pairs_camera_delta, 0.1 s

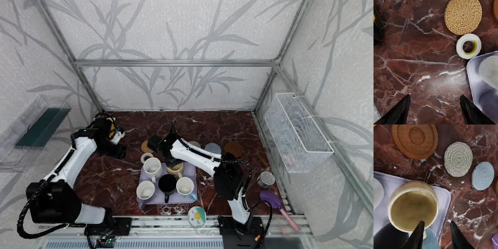R -37 176 822, 20 34 92, 91 -41 -4, 38. L -351 149 828, 6 44 90, 97 19 -16, 71. Camera 883, 0 -64 -77

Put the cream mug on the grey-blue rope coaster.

R: position x=+5 y=+10 z=+8 rotation rx=-1.9 ry=+2.2 rz=-1.8 grip=-1 | L: position x=+0 y=+0 z=+0 rotation rx=-0.1 ry=+0.0 rz=+0.0 grip=-1
